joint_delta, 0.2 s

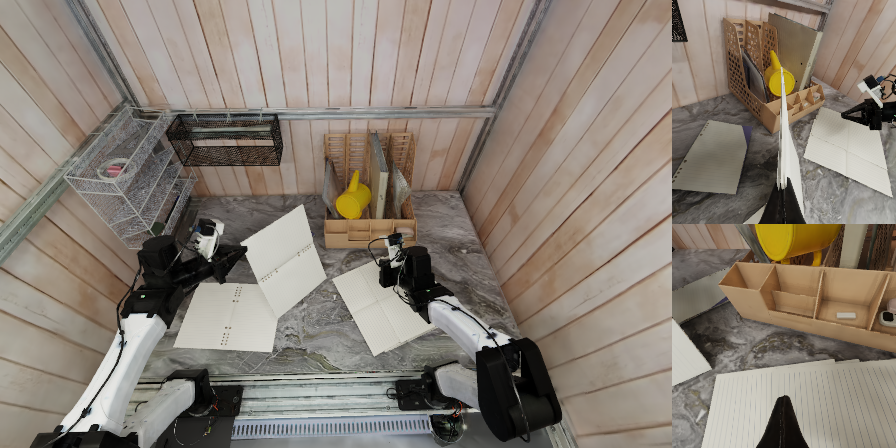R joints 13 67 29 5 -11 4, 333 -195 122, 75 37 -54, 33 -93 -18, 0. L joints 0 53 45 -14 46 4, 291 184 271, 65 -71 -27, -68 -70 22, 2. Camera -133 -50 879, 64 -1 -77, -3 -100 -1

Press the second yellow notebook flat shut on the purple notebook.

R591532494566597572500 L482542543552461567498
